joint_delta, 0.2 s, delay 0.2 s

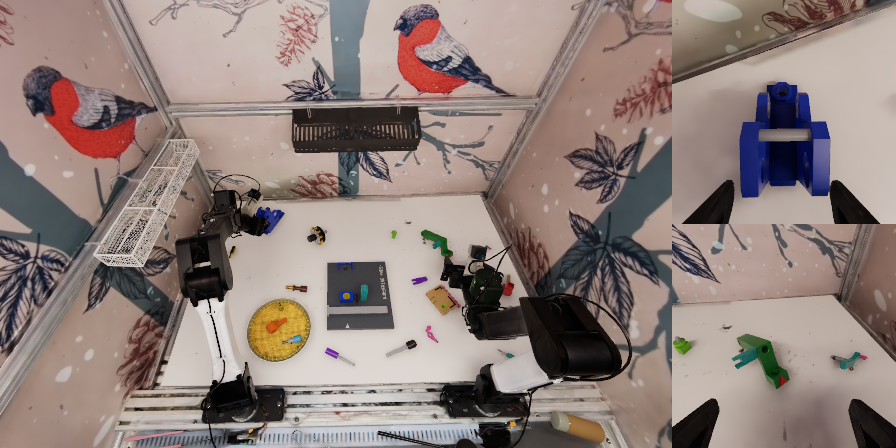R joints 0 87 13 58 7 2, 362 -327 106, 95 -13 -29, -14 -99 0, 89. L joints 11 130 98 -19 26 28, 571 342 71, 62 -33 -71, -44 -90 2, 66. Camera -119 63 883, 64 0 -77, -2 -100 -1

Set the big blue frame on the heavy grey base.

L486527524521481480500
